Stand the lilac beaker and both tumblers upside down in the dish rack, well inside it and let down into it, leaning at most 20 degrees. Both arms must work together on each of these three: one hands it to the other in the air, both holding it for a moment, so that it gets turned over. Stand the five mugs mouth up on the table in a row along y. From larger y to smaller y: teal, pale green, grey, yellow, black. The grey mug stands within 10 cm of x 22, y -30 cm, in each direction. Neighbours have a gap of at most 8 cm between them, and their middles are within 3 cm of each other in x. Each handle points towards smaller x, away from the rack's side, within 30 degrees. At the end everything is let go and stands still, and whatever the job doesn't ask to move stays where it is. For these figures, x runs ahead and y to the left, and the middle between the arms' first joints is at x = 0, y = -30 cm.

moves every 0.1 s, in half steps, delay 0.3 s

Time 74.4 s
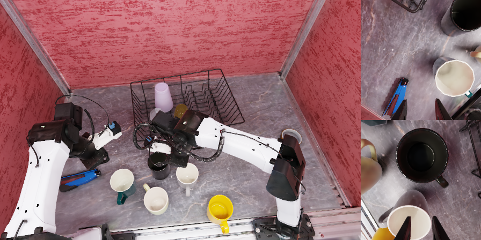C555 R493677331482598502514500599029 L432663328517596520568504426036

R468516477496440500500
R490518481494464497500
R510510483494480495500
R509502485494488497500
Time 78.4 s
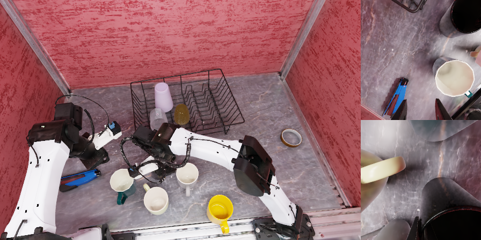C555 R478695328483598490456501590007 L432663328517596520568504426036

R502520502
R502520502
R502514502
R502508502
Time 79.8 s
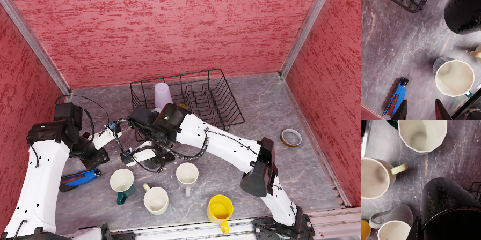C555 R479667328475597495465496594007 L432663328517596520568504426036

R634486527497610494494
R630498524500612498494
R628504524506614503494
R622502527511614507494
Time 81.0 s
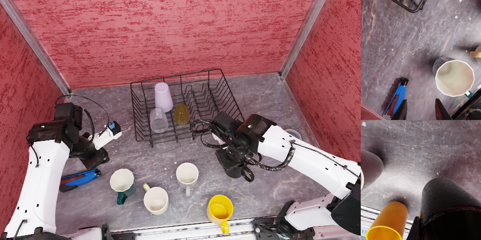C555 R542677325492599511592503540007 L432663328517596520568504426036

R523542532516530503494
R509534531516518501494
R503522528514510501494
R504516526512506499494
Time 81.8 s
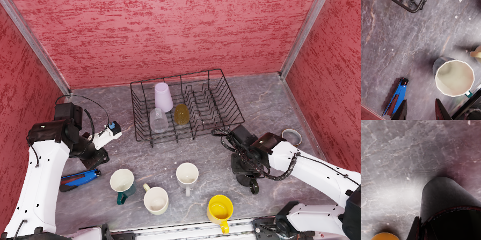C555 R554695326496598517600504503007 L432663328517596520568504426036

R509524509501502494494
R509526507499502494494
R509526507499502494494
R509526507499502494494
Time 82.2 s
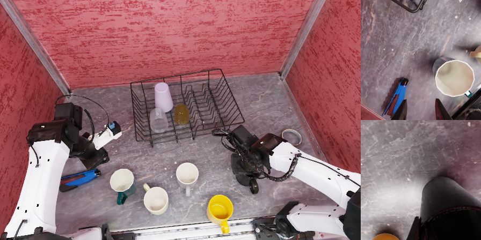C555 R554695326495598518600505502007 L432663328517596520568504426036

R509526507499502494494
R509526507499502494494
R509526507499502494494
R509526507499502494494
R509526507499502494494
R509526507499502494494
R504514504500502498520 L511498487496506500500
R498500500500500500520 L523498474494512499500
R500498498498500500516 L559498445492528501500
R502492498 L592498418492542503500
R507466495496502498500 L616504396491554505500
R509442491494502495500 L617510390491554505500
R499412488498488496500 L617518392491552507500
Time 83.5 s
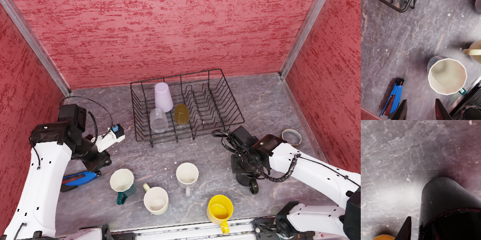C555 R554696326495598518600505502026 L437663324518597517561502421036

R491396485500476498500 L616524398491550509500
R476414460500446496500 L611532406495546508500
R466436437499420494500 L604538415497540506500
R457462418497402492500 L580548441502528504500
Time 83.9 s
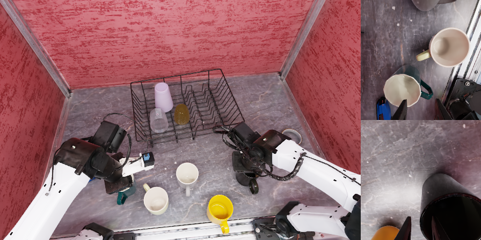C555 R553686326494598519600506505026 L461665304519598505523501403036

R456472416499396492500 L564554464502518502500
R451476419501394494510 L537548487502506500500
R449478423502394496510 L522536498502500500500
R450488433504404498505 L516518505
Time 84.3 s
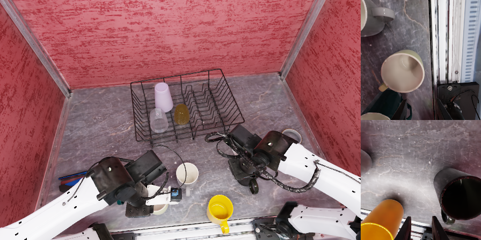C555 R546679316488598514588504547026 L474673290514599498498498400036

R451498441506414501500 L514508505
R467510463504442500500 L512504503
R482520480502466500500 L508504501
R495520493500484498500 L508504501
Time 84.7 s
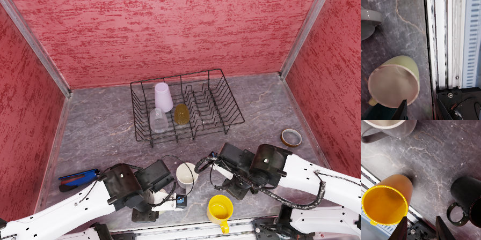C555 R540678306484598509558502581036 L476677290514599498498498400036

R496510498500490498500 L506504501
R494500499500492500500 L504502500
R496500500
hold
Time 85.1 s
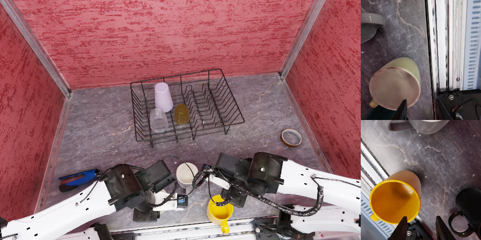C555 R537681303483598507543501590036 L477677290514599499498499400036

hold
hold
hold
hold
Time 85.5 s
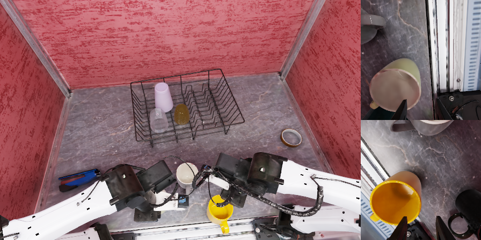C555 R537681303482598506541501591036 L477677290514599499498499400036

hold
R492504501502500502500
R484510502502498504500
R478532502502494504500
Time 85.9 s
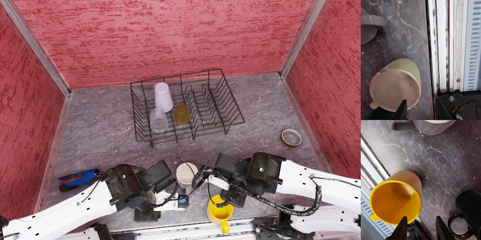C555 R537681303483598506540502592036 L477677290514599499498499400036

R474552500502490502500
R482568498500492500500
R484568501502494502500
R490560503
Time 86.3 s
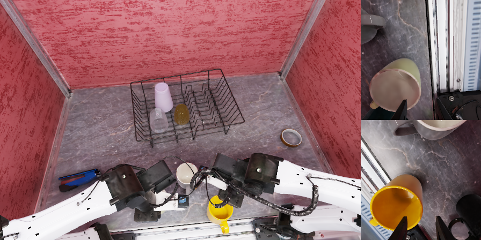C555 R535683303482598506539502592036 L477677290514599499498499400036

R492554501502498504500
R494536501
R496522502500500502500
R496510500500500502464
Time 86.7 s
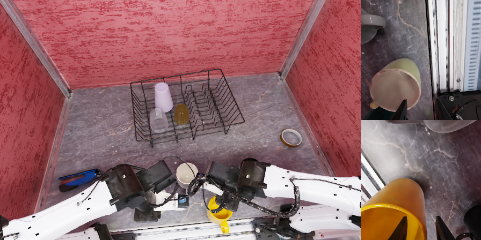C555 R534694303484599505536501593036 L477677290514599499498499400036

R498506500500500500464
R502506498500500500486
R502506500500502500493
R502506500500502500493
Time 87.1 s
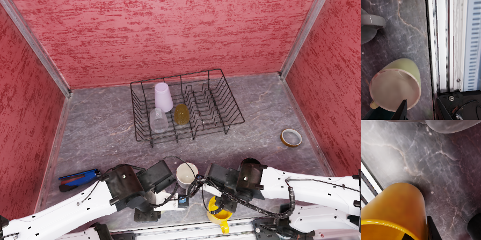C555 R534697303482598505535502594011 L477677290514599499498499400036

R502506500500502500493
R502506500
R502506500
R502506500
R504506500
R502488498
R502472498498500500493
R503446532500500502493
R500420566501500506493
R498422612505506511493
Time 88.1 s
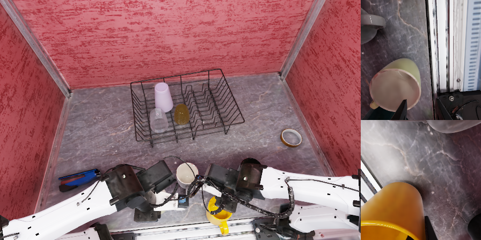C555 R534697303483598504535502594008 L477677290514599499498499400036

R501442635505508509493
R509476621502506504493
R508494603500502502493
R501504576501500506493
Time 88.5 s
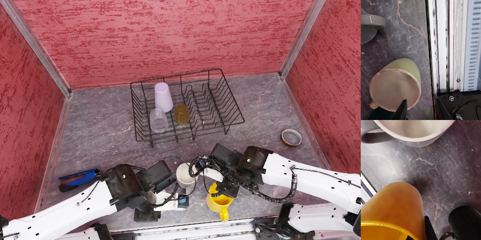C555 R535688318481598507541501591008 L477677290514599499498499400036

R490506563503498510493
R484508545505498513493
R481512530505498511493
R482510520505500511493
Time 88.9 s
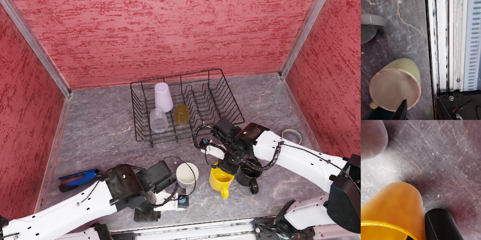C555 R539691331485599506545501589008 L477677290514599499498499400036

R487514511503500508493
R494516503499500506493
R496514500
R498510500
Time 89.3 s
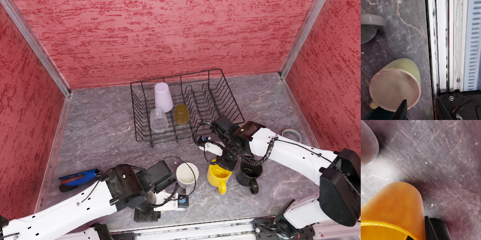C555 R538694335483598508544501590008 L477677290514599499498499400036

R498506500500502504493
R502506498498502502493
R504506498
R502506498
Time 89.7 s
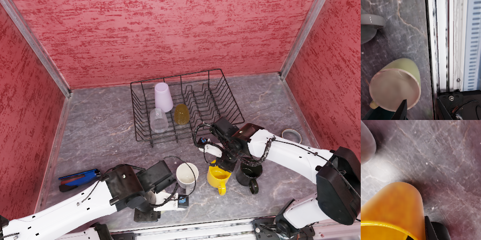C555 R538696335483598507543501590008 L477677290514599499498499400036

R502504498
hold
hold
hold
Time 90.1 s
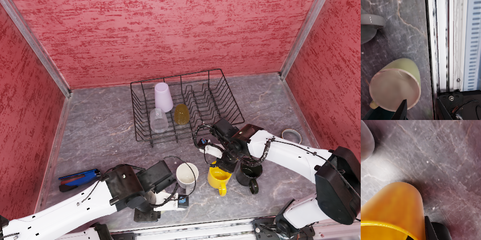C555 R538697334484598507543501590008 L477677290514599499498499400036

R498502502500502502493 L504508504502502498500
R496504502500498500493 L505514509502504496500
R496508500 L503538512
R496512500 L504554518505502494500
R498514500500500500520 L506564517505502494500
R498514502500500500520 L512562517505500492500
R502510498498500498516 L515552515505500490500
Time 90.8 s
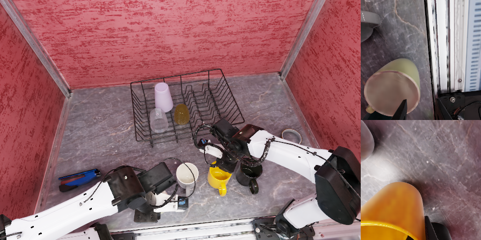C555 R538697334484598507543501590008 L476681290513599498496498400036

R507506493 L513546513503500492500
R511478489494500495500 L511528513503500494477
R513454485493500493500 L511514511503500494477
R515414487494502495500 L511504511503500494475
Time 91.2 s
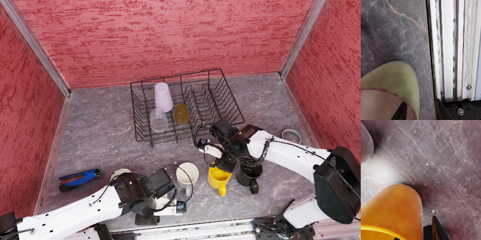C555 R538698335483598507543501590027 L475692289512599498496498400036

R515384491498504498500 L505504507500500496487
R541366496501518506500 L505502507500500498492
R570364499503530512500 L503504508502498498493
R612382502506548517517 L503500508502500498493
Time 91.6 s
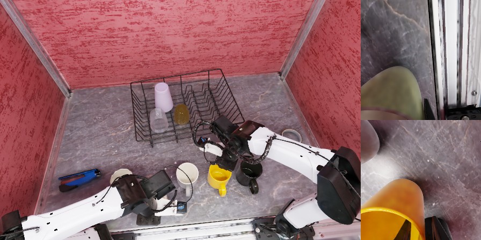C555 R538691334484599505543502590027 L476694290514599498496499400009

R632398502510556521517 L501498506
R640426503514562521540 L499468508502494500493
R638444507518562522538 L499438510502488502493
R616476505516552518536 L500398524500460502493
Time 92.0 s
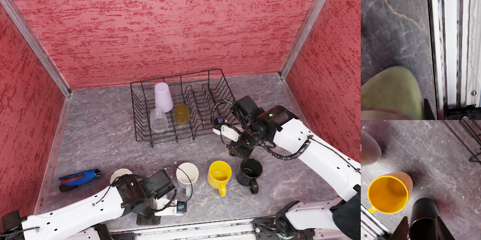C555 R552669338476595518562501578043 L476694290514599498496498400009

R598500503513542513517 L506366539500434502493
R558514501507526509508 L500376548497410506493
R532514505507514507500 L490398547493398511493
R509506507508504503500 L480426542491390515493
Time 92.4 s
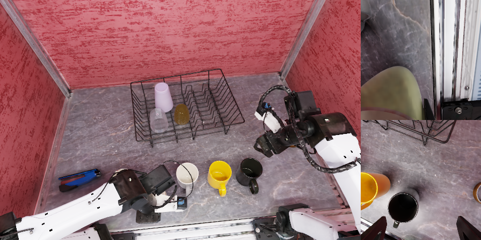C555 R573662339476591535584501554090 L476685292514599498504498400009

R501500506506500503500 L478436542491384515493
R499496506506498501500 L480442544495382512493
R499496506 L480444546497382510493
R499496506 L481448548501382508493
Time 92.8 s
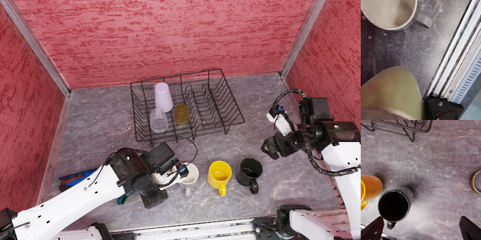C555 R578665338477590538589503546094 L478671300511599501549496413009

R500496504 L483452549503382506493
R502498504 L483456549508382503493
L483458549510380499493
L481460550512380497493
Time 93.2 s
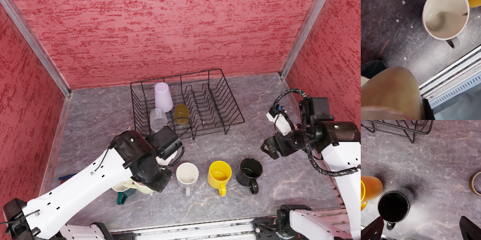C555 R578665338477589539588503547094 L478663309506600504590496457009

L483462551513380495493
L485466553515382493493
L485468553517382492493
L485476551517384492493
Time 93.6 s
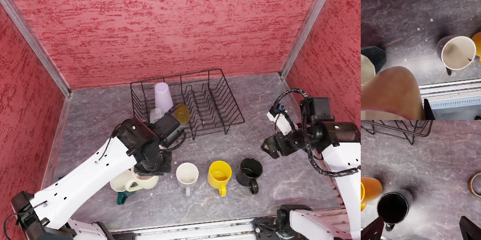C555 R578664339477588540588502547094 L478659316505599510599494511009

L487482553517386492493
L490526547506408501493
L494564542497430510493
L493604528493456513493
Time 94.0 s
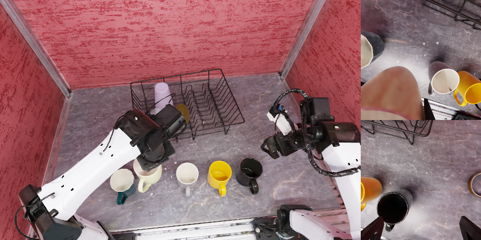C555 R578664339477589540588502547094 L478658323502599516583489555009

L493626515493474515493
L489612505497486512493
L491588507501492506493
L495560512506494503493
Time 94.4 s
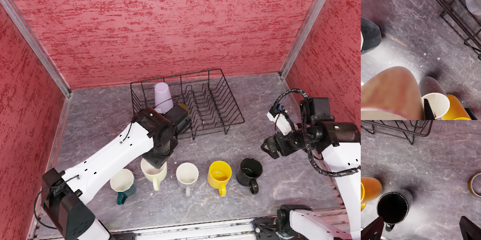C555 R578664339477589540588502547094 L479674327493599510561496579009

L493546509506494503493
L493532507506494505493
L492526503504494504493
L490518501501496506493
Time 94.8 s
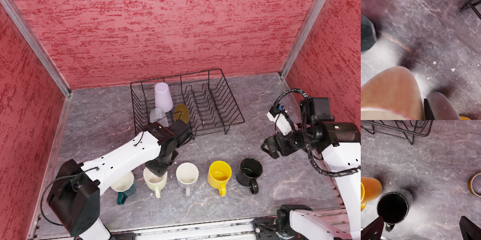C555 R578664339477589540588502547094 L478687327491599509560498580009

L486514499501496508493
L486508497499496508493
L484504495499496508493
L484504495499496508493
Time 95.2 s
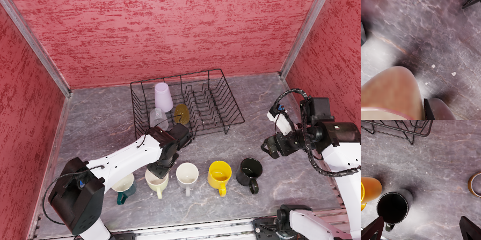C555 R578664339477589540588502547094 L479692328492599510559496580009

L485504493497496508493
L485502493497496510493
L484500495497496510493
L485498493497496508493
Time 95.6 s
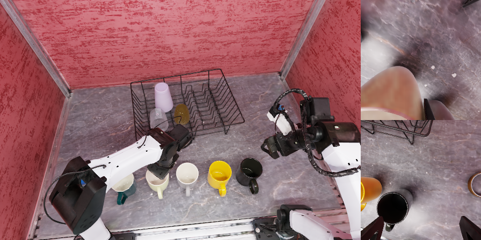C555 R578664339477589540588502547094 L479693328493599511559496580009

L484498495497496508493
L485498493497496508493
L484498495497496508493
L484498495497496508493
L486498495497498508493
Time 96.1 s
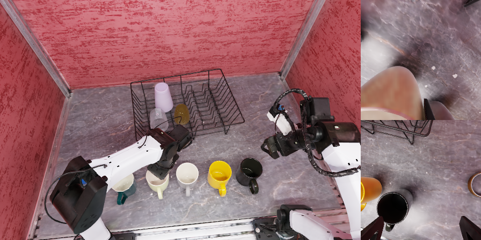C555 R578664339477589540588502547094 L479694328492599510559496580009

L490498495
L496496498
hold
L502496502
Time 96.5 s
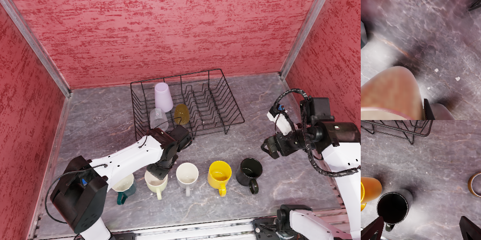C555 R578664339477589540588502547094 L478694328489599510558498581009

L504496502
L506496505
L506496505
L506496505
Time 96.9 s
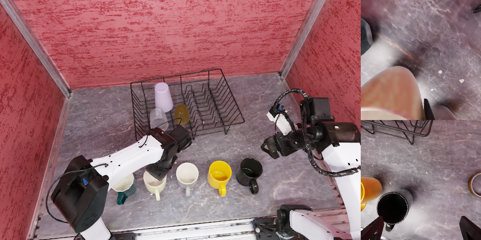C555 R578664339477589540588502547094 L477694327487599508558501582009

L504498502
hold
hold
L502502502
